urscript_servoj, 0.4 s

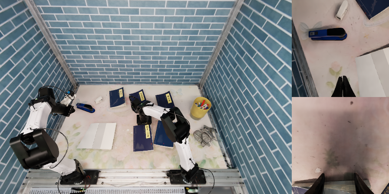R joints 38 122 88 -51 6 36, 340 -59 15, 13 -2 -99, 3 -100 3, 50. L joints 25 89 76 -55 20 40, 346 397 172, 46 -17 -87, -34 -94 0, 0. Camera -134 -58 887, 64 -1 -77, -1 -100 1
servoj([0.6617, 2.1326, 1.5399, -0.8881, 0.1007, 0.6242]) # right
rq_move(121) # right
servoj([0.4301, 1.5546, 1.3234, -0.9598, 0.3523, 0.7026]) # left
rq_move(255) # left

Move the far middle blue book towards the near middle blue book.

servoj([0.6523, 2.1218, 1.7981, -1.1587, 0.0616, 0.6170]) # right
rq_move(120) # right
